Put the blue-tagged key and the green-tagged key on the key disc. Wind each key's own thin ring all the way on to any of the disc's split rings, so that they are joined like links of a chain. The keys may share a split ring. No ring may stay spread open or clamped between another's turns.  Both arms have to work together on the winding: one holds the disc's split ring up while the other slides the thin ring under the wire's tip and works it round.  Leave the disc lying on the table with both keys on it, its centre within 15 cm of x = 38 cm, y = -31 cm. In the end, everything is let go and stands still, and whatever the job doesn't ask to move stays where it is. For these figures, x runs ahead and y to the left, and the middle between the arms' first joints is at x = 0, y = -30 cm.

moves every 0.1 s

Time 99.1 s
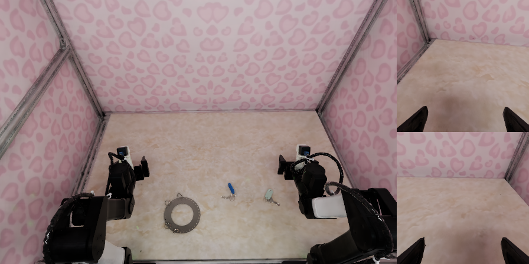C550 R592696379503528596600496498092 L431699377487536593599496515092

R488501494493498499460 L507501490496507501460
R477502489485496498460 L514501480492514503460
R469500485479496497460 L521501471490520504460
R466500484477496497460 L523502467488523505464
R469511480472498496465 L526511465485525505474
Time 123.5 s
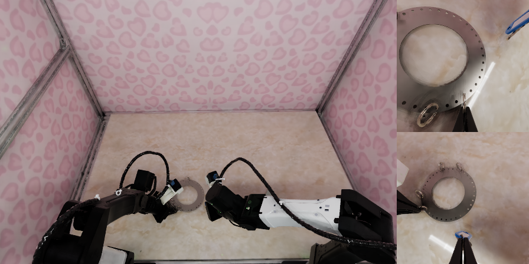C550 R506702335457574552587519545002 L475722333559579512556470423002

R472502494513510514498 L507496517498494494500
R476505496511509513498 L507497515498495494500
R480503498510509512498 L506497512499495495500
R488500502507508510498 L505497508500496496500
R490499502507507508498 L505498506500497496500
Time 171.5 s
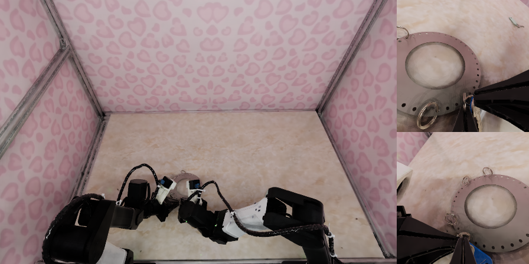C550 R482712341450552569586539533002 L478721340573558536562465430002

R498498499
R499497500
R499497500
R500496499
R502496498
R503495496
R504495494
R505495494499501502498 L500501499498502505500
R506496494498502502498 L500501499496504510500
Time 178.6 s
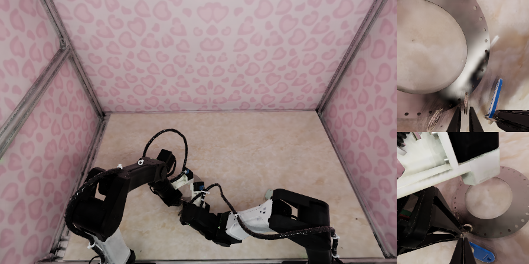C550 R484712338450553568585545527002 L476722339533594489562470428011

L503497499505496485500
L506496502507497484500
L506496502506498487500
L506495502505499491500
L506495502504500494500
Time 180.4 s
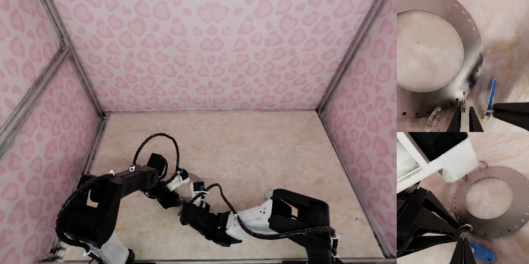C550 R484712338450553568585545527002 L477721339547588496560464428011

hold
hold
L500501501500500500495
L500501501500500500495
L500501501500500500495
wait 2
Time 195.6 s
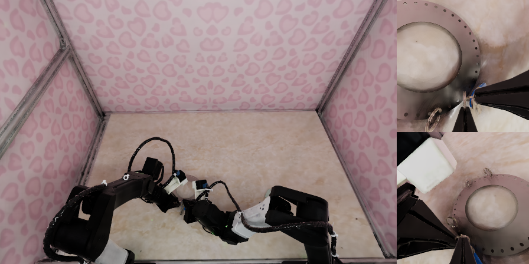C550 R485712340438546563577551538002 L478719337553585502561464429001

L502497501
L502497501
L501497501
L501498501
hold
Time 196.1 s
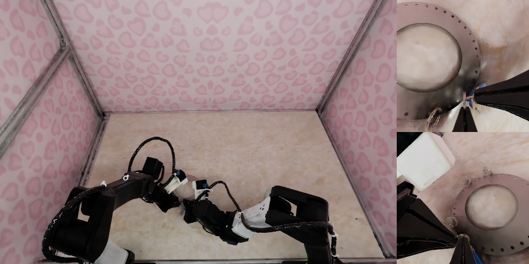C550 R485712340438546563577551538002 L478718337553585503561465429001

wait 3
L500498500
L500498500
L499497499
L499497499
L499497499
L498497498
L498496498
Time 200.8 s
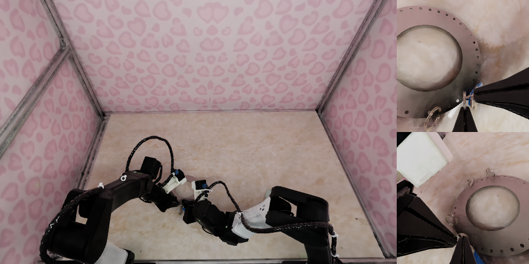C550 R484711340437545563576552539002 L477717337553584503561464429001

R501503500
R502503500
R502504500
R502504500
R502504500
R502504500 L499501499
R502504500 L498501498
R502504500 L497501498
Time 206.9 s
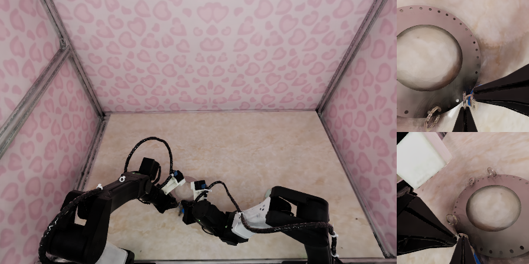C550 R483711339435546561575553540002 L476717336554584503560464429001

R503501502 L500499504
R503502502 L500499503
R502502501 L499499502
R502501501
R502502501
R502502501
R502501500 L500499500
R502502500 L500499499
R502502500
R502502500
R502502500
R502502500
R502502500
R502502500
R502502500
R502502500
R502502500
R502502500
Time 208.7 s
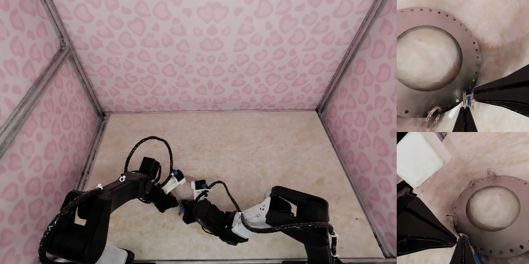C550 R483711339436545562575553539002 L476717336554584503560464429001

R502502500
R502502500
R502502500
R502502500
R502503500498503499498 L499499498
R502503499497505498498 L499499497
R502503499496508497498 L498498496
R502503499495509496498 L498498494
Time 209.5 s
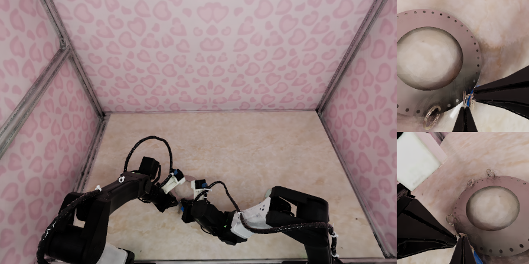C550 R483710340438545564576554536002 L476716337553585505561467428001

R503504498494510496498 L499498493
R504505498493510495498 L499498492
R505506497493510495498 L500498492497501498500
R506506497493510495498 L501498491497501497500
R507506498494508495498 L502499491497501497500
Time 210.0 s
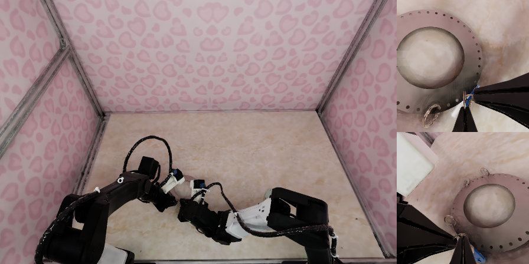C550 R482710340446550568580554525002 L475716337551586507562468428001

R507506498495505496498 L502499492497501497500
R508507497496503496498 L502499491497501497500
R508507497497502496498 L502499491497501497500
R508507497498502495498 L502499491497501497500
R508507497498502495498 L502499491497501497500
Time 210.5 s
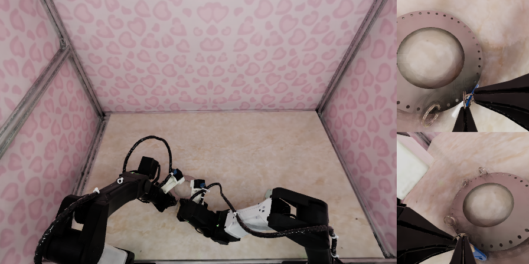C550 R482709340447551568580556522002 L475716337551586507562469428001

R508507498498502495498 L502500491497502497500
R508507498498501495498 L502500492497501497500
R508507498498501495498 L502500492497501497500
R508507498498501495498 L502500492497501497500
R508507498500501496498 L502500492497502497500
R508507498502501498499 L502500492497501497500
R508507498504501499498 L502500492497501497500
R508508498506502500498 L502500492497501497500
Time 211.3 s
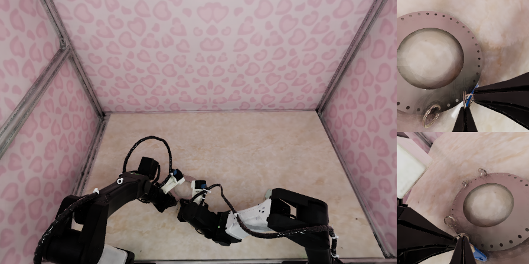C550 R482709340445548569579558522002 L475715337552585507561468428001

R507508499505502499498 L499498491497501498500
R506508500504502497498 L496496491497501498500
R506509500502501496498 L494495490497501499500
R507510500501501495498 L494495489496501499500
R509512500501501494499 L496497490496501499500
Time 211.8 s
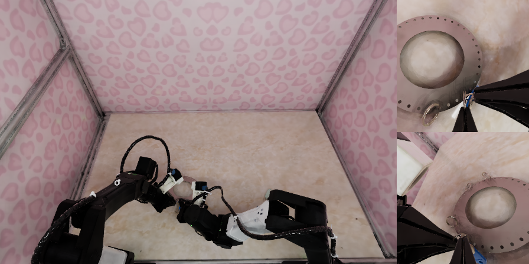C550 R481708339443543570576560524002 L474714336553585508561468428001

R510514501500502493498 L497499491496501499500
R511515501500502493498 L498500491496501498500
R511515501500502492498 L498500491496501498500
R511515501500502492498 L501502493495501499500
R511515501500502492498 L504504494496501499500
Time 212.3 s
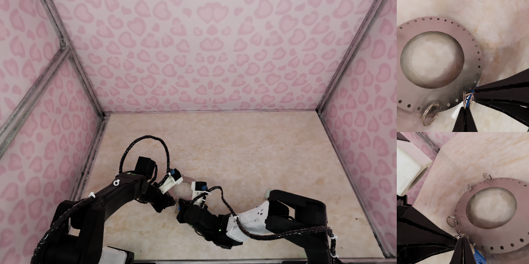C550 R481708339443543570576561525002 L474713336553584508561468427001

R511515501500502492499 L506506495496501499500
R511515501500502492498 L507508497496501499500
R511515501500502492498 L508509498496500499500
R510515501500501492498 L509511499495500499500
R508514500500501493498 L508510498495500499500
R507512500499500494499 L506508498496500499500
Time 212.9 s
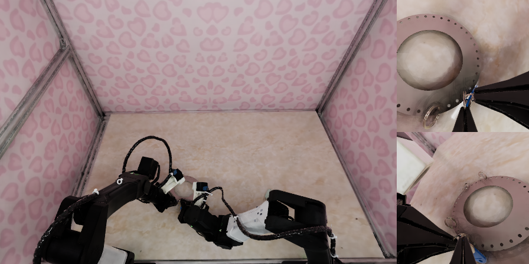C550 R483709339446544571578558523002 L476715337553584507561467427001

R505510500500500495498 L504506498497500499500
R504509500500500496499 L504505498497500499500
R504509500499500496498 L503505497497500500500
R504509500499500496498 L503505497497500500500
R504508499499499496498 L503505497497500500500
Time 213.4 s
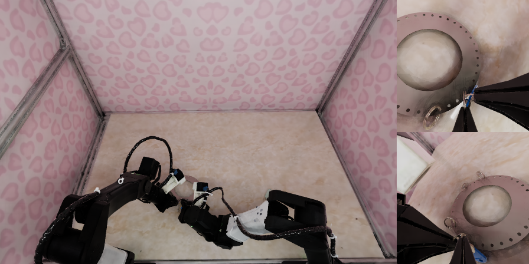C550 R483710339447545572579557523002 L476716337553584506561467428001

R503507499499499497498 L502504497
R502506500 L501502498
R501505500 L500501498
R501505500 L500500498
R501504500
R501504500 L498501497
R501504500 L497502495
R501504500 L496503494
R501504500 L496504492
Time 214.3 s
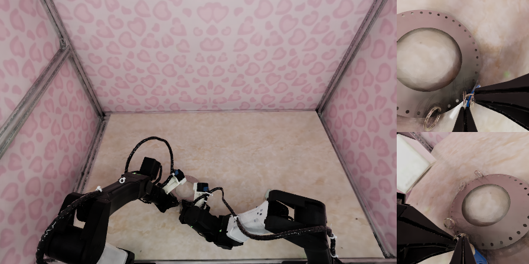C550 R484710339447546572579557523002 L477716337553584505561466428001

R501504500 L496503492
R500504500 L496503492
R500503500 L496502492
R500503501 L496502493
R500503501 L497501494
R500503500 L498500495
R500503501 L499499497
R500503501 L500498498
R500503501 L500498498
R500503501 L500498498
R500503501 L499498498
R500503501 L499498498
R500503501 L499498498
R500503500 L500498498
R500503500 L500498498
R500503501 L500498498
R500503501 L499498498
R500503501 L498497498
R500503501 L498498498
R500503500 L499497498
R500503501 L499497498
R500503501 L499498498
R500503501 L499498498
R500503501 L499498498
R500503501 L499498498
R500503501 L499498498
R500503501 L499498498
R500503501 L499498498
R500503501 L499498498
R500503500 L499498498
R500503501 L497496497
R500503501 L494493496
R500503501 L492491495
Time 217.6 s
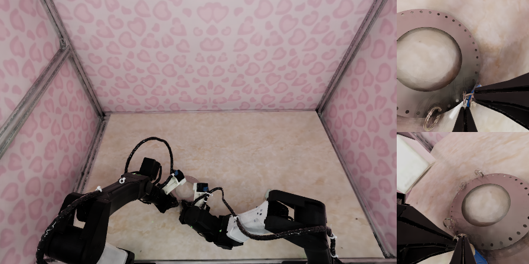C550 R484710339446546571579557523002 L476716336554584505561466428001

R501503501 L490490494
R502504501 L492491495
R504505502501501497498 L494492496
R506507503500502496498 L496493497
R506507504500502495498 L496494498
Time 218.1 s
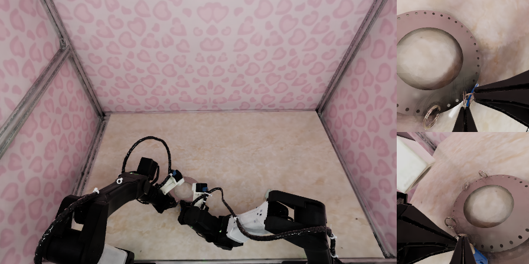C550 R482710338444545570577559524002 L475715335554584504561465429001

R507507504500502495498 L497494498
R507507504500502495498 L497494498
R507507504500502495498 L499496499
R507507504500502495498 L501498500
R507507504500502495498 L502499501
R507507504500502495498 L504500502
R507507504500502495498 L505502504
R507507504500502495498 L506503505
R506506504501502496498 L505501505
R504504504501501497498 L503500505
R504503504 L502498505
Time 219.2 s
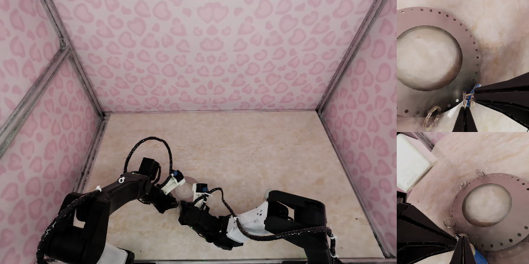C550 R483711338446546570579557524002 L476716335554584503561464429001

R504503504 L502499504
R504503504 L502498505
R503503504 L502499505
R503503504 L502499504
R503503504 L501498504
R503503503 L501498504
R502503503 L501498503
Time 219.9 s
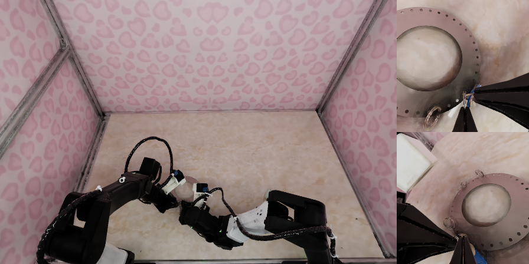C550 R484711339446546571579557523002 L476716336553585504561465429001

R502503503 L501498503
R502503502 L500499502
R502503502 L500499502
R501503501 L502501502
R500502501 L503502503
R500501500 L504504504
R498500500 L504506504
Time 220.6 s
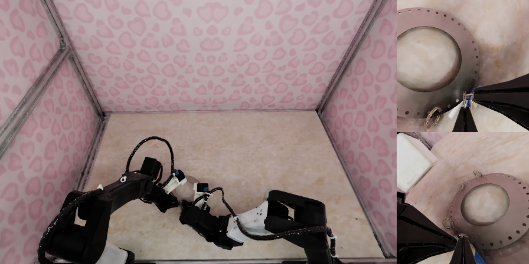C550 R484711339448547572580555522002 L477717336553585504561465429001

R498498498 L503505503
R498496496 L502503503
R498494494 L500501502
R499493493 L500501502
R499494493502494503499 L499503501
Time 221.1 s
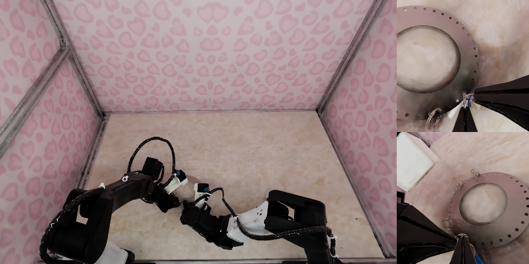C550 R485712339449547572581555522002 L478718336553585503560465428001

R500495493503488505498 L499505502502500501500
R499496493505484507498 L498507502503499502500
R497496494505480508498 L497509502503499502500
R495496493506479508498 L495510502504498503500
R494496493506478508498 L493512502504497504500
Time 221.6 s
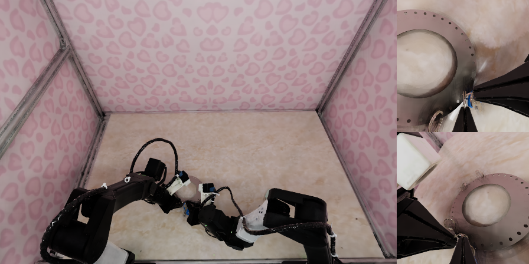C550 R488712339436539566572559536002 L481718336555584503558465426001

R492497492507477508498 L491513502504497506500
R492496491507477508498 L490513502504497506500
R491494491506482507498 L490512502503497506500
R491493490504486505498 L490510502503497506500
R491492491503490503498 L489509502502497506500
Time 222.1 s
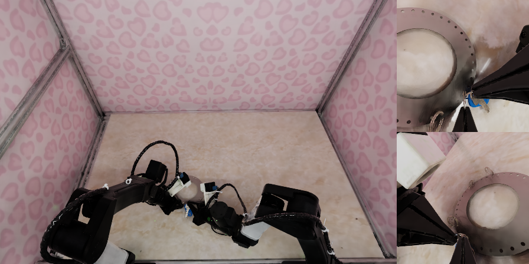C550 R489714339424533556563561548002 L481719336554584505558467425001

R491492491503492503498 L489509502502497505500
R491492491503493503498 L489509502502497505500
R491492491503493503498 L489509502502497505500
R491491492502494503498 L490507503502497505500
R492490494502495503498 L491505505502497504500
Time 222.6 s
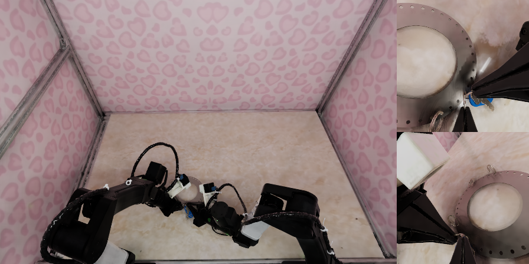C550 R488715338422534553561560551002 L480721335554584504558467426001

R493489496502497504498 L492503506503497504500
R493489496501498504498 L493502507503497504500
R494489498501498504498 L495501506503498502500
R492486499501499505498 L502500499
R492486500501499505498 L505500495498502498500
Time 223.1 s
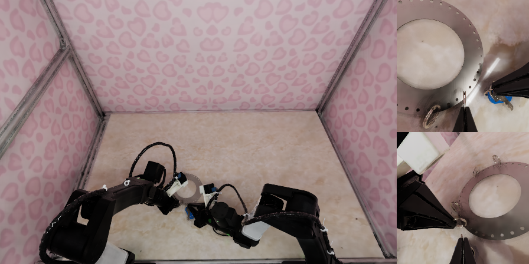C550 R489716337422535552562559552002 L477722338548587511563474427001

R492486500501499505498 L505500494498502498500
R493486501501499505498 L505500494498502498500
R493487501501499505498 L504500494498502498500
R494488501501499505498 L504500495498501498500
R496490501501500504498 L503500495498501498500
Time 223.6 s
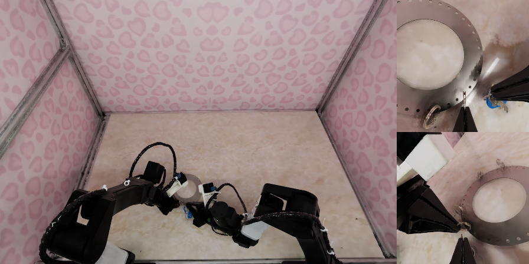C550 R488714338421532552560560553002 L477722338549587510563473427001

R498493500 L503500496
R499496500 L502500497
R500497500 L502500498
R500498500
hold
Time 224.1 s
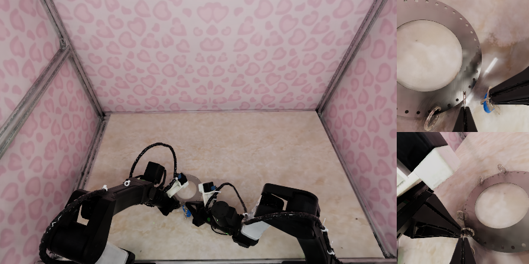C550 R487712338420530552558561553002 L478722337550586509562472427001

hold
hold
hold
L500500501500500500510
L500500501500500500510
L500500501500500500507
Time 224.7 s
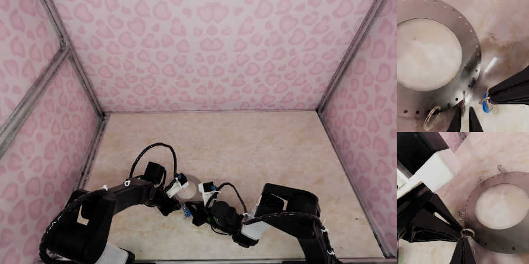C550 R487712338420530552558561553002 L478722336550586508562471427010

hold
L500499502
L500499502
L500499502
L500499502
L500499502
L500499502
L500499502497502503500
L501498502494503506500
L500497503492504509500
L499496502491505511500
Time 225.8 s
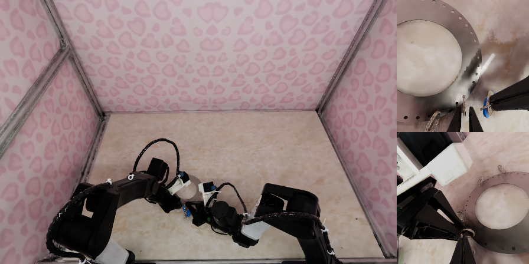C550 R487712338420530552558561553002 L479721338547588502562469428010

L496499498490505512500
L495501496489506513500
L494501494491505511500
L494500494495503508500
L493500494497502505500
